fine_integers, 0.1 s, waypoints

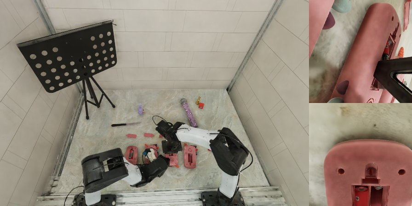R 240 -71 35, 0 0 -100, 8 -100 0, 9. L 195 -54 32, 57 -60 -56, 40 -40 83, 0. Camera -106 53 902, 63 -4 -78, -3 -100 3
23985,-7088,3520,-31364,-1241,38,944,19465,-5378,3211,20397,8294,4287,0

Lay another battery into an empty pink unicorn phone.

23967,-7283,4006,-31441,-1249,195,0,19409,-5149,2916,20682,8256,4310,0
